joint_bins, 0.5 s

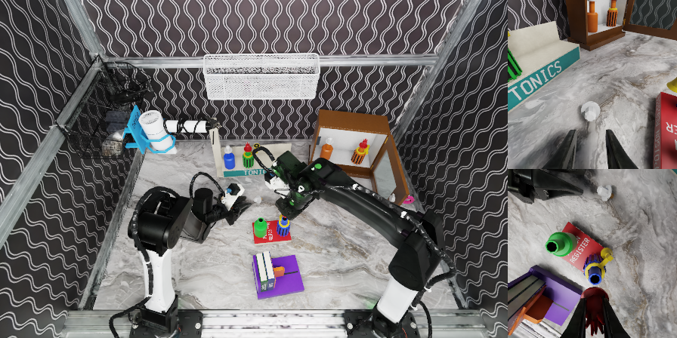R joints 42 102 94 -68 0 1, 285 -45 171, 18 17 -97, 67 -74 -1, 16. L joints -16 116 37 57 40 14, 388 89 51, 52 -80 -31, -84 -55 0, 31. Camera -122 51 888, 62 1 -78, 0 -100 -1

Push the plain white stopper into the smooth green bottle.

128 131 120 139 128 128 0 128 128 128 128 128 128 85
